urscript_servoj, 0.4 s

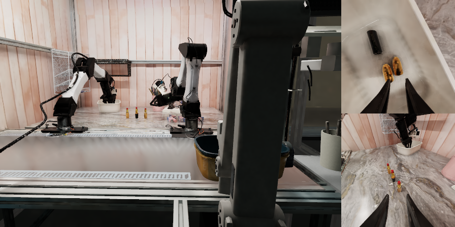R joints 18 82 20 35 -41 -18, 282 -96 100, 43 84 -33, 89 -46 -2, 37. L joints -4 139 119 -45 4 6, 568 255 37, 40 -9 -91, -20 -98 1, 32. Camera -974 -237 278, 98 3 -19, 3 -100 0
servoj([0.3111, 1.4250, 0.3540, 0.6065, -0.7233, -0.3103]) # right
rq_move(155) # right
servoj([-0.0719, 2.4274, 2.0761, -0.7881, 0.0659, 0.1126]) # left
rq_move(169) # left

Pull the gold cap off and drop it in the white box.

rq_move(152) # right
servoj([-0.0253, 2.1507, 1.7795, -0.5448, 0.2123, 0.2540]) # left
rq_move(147) # left
